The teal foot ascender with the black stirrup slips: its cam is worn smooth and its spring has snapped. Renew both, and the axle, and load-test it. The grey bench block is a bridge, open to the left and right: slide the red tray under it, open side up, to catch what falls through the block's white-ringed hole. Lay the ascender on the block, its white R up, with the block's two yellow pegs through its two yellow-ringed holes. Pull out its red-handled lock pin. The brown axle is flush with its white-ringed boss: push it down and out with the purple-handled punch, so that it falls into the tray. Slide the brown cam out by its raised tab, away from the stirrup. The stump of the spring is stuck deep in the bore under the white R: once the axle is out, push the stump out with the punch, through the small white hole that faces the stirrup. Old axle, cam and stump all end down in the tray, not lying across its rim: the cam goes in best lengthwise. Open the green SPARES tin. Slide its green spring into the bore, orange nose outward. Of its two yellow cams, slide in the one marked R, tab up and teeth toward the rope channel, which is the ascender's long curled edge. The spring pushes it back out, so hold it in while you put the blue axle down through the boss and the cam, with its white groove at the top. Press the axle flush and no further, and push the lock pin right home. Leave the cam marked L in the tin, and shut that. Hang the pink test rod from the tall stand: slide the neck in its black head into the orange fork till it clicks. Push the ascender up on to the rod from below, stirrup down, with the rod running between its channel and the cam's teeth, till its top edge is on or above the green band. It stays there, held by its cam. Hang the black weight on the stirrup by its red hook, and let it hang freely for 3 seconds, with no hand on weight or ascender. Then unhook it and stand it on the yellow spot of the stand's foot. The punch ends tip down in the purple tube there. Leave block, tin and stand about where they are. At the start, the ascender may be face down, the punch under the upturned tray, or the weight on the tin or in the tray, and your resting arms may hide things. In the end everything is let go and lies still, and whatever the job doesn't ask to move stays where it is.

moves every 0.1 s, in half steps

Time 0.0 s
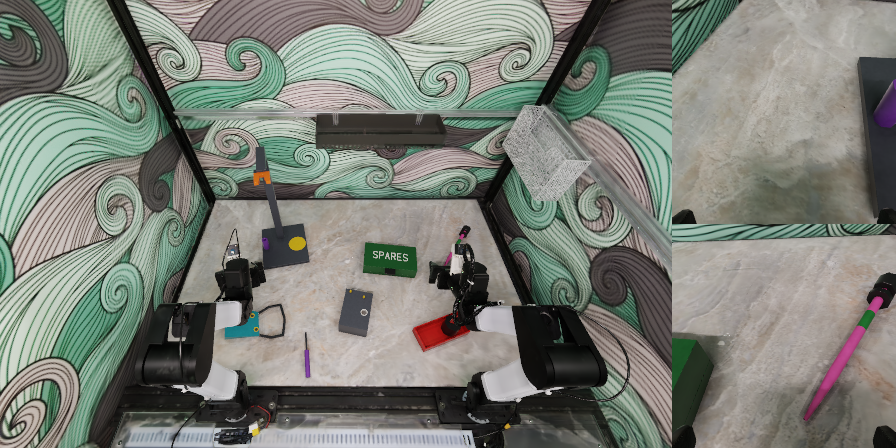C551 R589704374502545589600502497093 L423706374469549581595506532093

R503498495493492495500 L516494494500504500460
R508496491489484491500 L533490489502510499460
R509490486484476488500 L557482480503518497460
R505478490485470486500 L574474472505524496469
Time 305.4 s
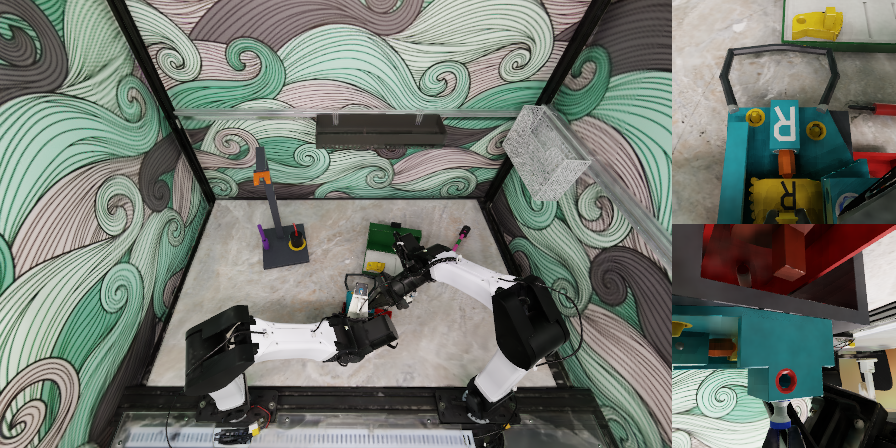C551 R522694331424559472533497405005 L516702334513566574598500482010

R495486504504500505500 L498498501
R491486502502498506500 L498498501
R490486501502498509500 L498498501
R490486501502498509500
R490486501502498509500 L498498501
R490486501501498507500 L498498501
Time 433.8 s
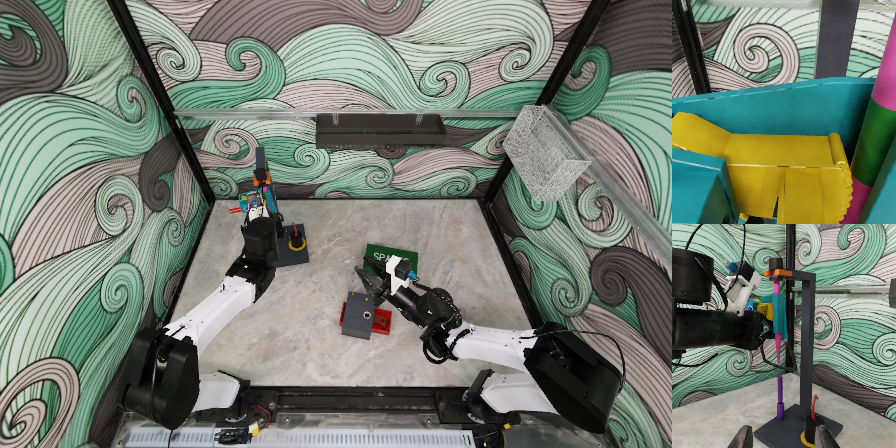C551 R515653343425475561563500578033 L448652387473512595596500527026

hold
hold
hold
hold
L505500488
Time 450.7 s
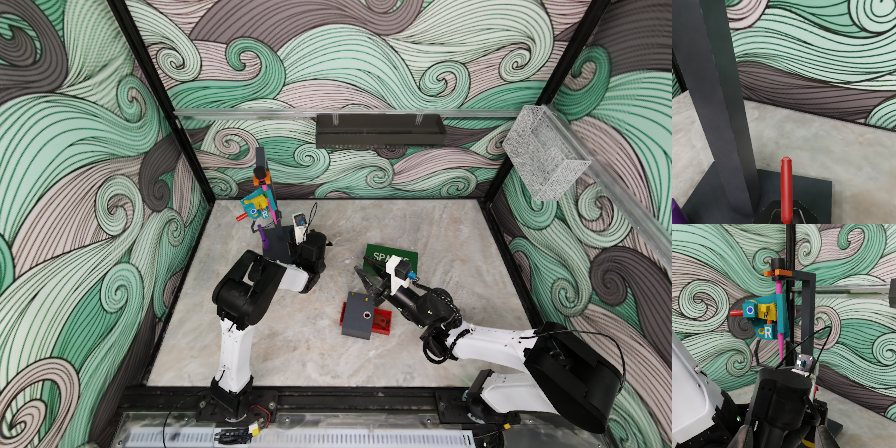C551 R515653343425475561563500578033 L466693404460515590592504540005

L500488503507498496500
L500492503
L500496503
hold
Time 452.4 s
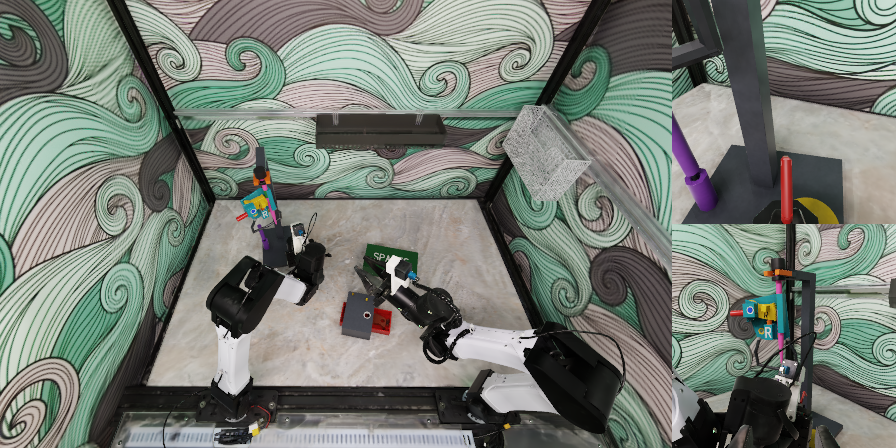C551 R515653343425475561563500578033 L465693395460515590592505540005

L482472428509498495500
L483480435507498496500
L477470438507496499500
L472458437508498501500
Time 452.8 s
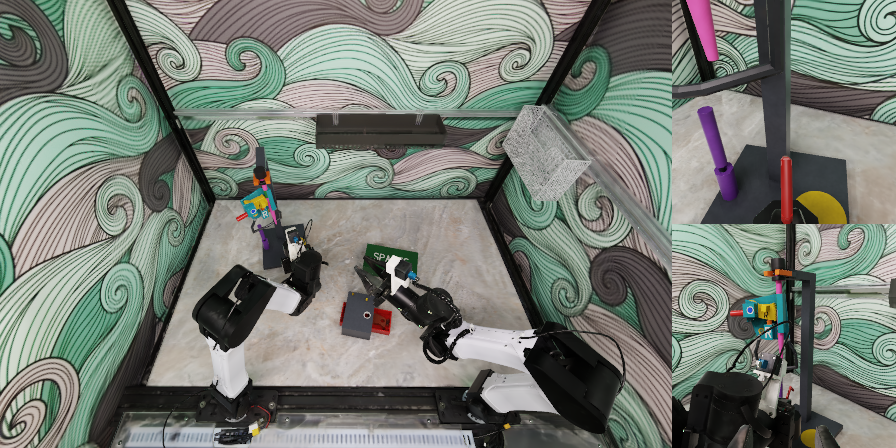C551 R515653343425475561563500578033 L463688386460512591592501540005

L464446425510496502500
L460438424512496505500
L463450445510496505500
L464470465504496507500
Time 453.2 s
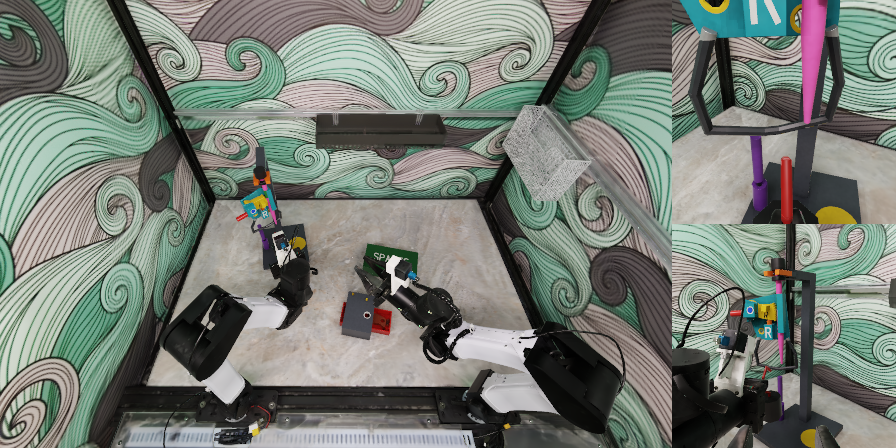C551 R515653343425475561563500578033 L457676377458504590590496543005

L474496488498498507500
L483514502494502508500
L487524503492504509500
L496524501491506508500
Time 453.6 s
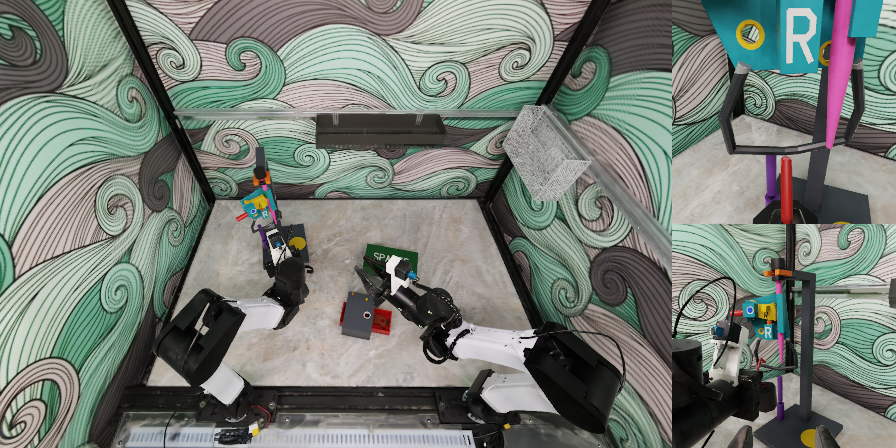C551 R515653343425475561563500578033 L454674376455502589589496545005

L503526500492508507500
L507528499491508505500
L507528499491508505500
L507528499491508505500
L504526499491508505500
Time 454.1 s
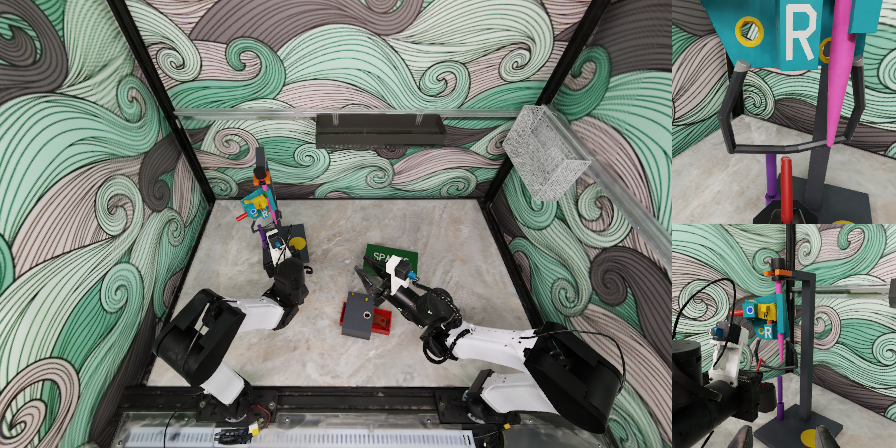C551 R515653343425475561563500578033 L454675376456502590590497544005

L504522499492506507500
L503514500495504504500
L501508502
L498506501
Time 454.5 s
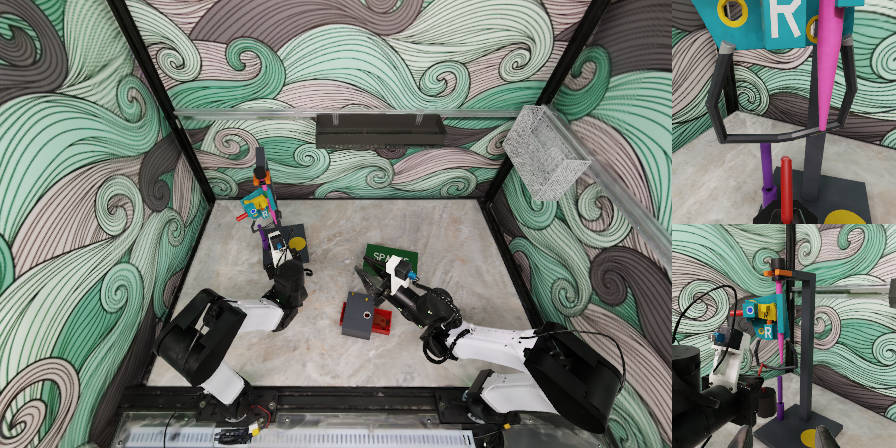C551 R515653343425475561563500578033 L455676376459504591591500541005

L497504500
L497502500
hold
hold
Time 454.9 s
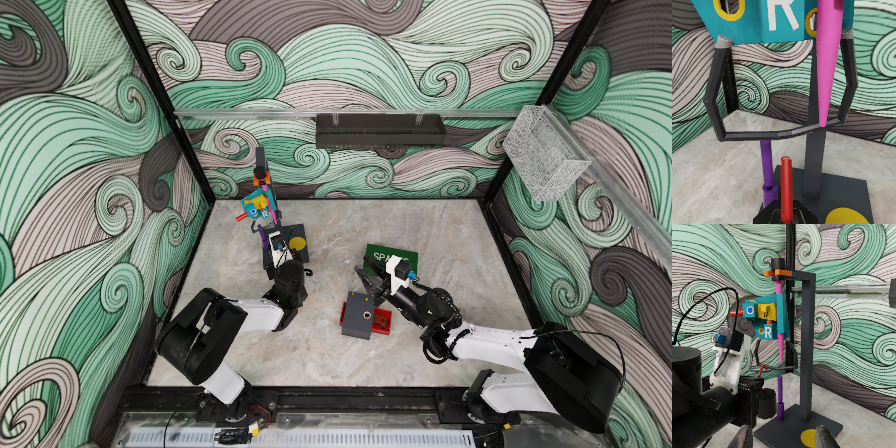C551 R515653343425475561563500578033 L455677376459504591591500541005

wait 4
L492496509
L489494521
L484490533500498500500
L487484543
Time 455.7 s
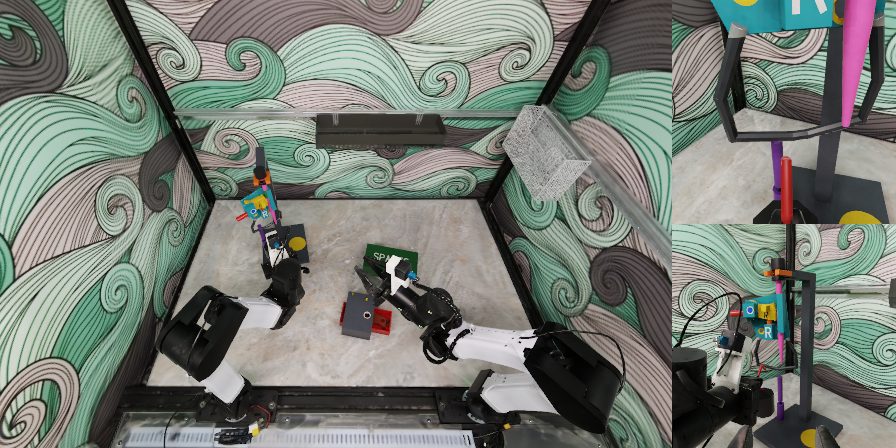C551 R515653343425475561563500578033 L451679378456505590590502544005

L495474549
L499472551504504499500
L502478548
L501484547
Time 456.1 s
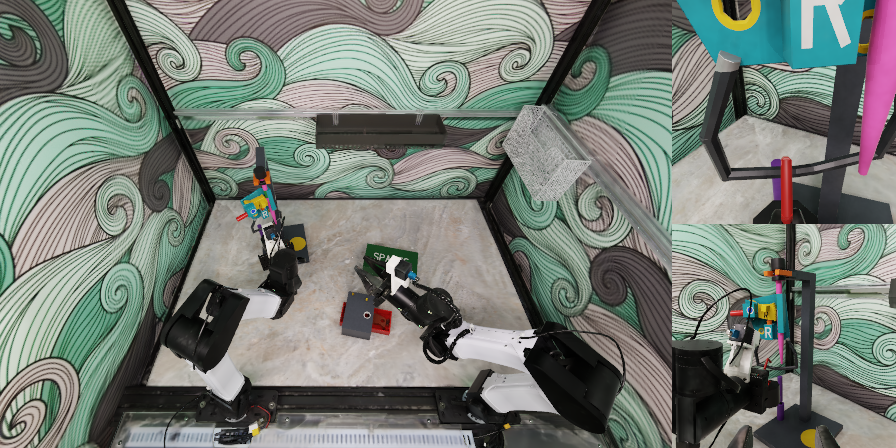C551 R515653343425475561563500578033 L448677384455504589589501545005

L502484541
L502482536502506499500
L508480527502506499500
L511480519503506497500
